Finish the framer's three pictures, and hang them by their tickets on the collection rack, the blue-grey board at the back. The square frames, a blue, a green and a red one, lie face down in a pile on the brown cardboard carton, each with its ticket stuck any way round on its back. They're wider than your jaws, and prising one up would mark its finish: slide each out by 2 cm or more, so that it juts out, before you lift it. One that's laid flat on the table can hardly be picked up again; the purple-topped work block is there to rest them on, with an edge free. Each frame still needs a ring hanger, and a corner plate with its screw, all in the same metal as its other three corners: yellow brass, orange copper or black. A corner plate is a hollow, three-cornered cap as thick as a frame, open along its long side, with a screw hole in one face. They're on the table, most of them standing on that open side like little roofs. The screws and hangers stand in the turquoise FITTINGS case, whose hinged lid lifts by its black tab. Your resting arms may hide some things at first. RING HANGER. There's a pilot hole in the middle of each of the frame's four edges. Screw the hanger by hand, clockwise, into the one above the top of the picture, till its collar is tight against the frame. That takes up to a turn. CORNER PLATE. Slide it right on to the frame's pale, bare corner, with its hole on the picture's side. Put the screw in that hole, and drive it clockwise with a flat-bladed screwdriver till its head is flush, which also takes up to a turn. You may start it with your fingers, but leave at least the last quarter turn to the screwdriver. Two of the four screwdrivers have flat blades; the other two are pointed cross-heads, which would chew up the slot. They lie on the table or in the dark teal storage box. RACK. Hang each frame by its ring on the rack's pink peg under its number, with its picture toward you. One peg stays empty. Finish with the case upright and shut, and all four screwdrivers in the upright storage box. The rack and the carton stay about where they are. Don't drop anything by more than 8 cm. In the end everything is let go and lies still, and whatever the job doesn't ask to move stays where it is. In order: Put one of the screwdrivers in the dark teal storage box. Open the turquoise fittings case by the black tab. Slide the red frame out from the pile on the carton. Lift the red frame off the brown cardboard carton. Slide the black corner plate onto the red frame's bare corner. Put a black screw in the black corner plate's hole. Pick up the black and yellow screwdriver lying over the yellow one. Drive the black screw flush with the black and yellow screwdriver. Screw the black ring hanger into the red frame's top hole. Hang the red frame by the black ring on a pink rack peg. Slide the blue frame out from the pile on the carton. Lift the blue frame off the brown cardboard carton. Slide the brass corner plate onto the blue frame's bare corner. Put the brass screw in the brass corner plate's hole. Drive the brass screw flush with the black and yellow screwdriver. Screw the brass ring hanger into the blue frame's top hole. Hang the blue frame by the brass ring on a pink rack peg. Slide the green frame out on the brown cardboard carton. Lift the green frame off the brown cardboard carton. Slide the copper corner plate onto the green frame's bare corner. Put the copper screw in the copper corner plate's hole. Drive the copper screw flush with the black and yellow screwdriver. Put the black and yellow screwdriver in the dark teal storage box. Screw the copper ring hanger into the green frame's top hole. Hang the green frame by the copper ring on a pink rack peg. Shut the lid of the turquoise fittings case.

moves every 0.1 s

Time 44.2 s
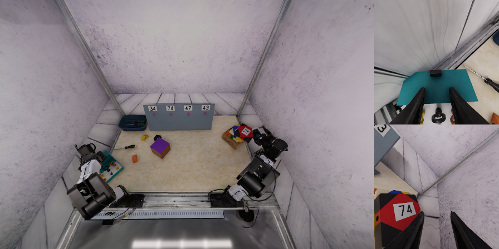C549 R619658376500499600560420499052 L347696342446573542563502577042

R504538479509489443517
R510550486506494445505
R508556498503499454500
R505559507500502463500
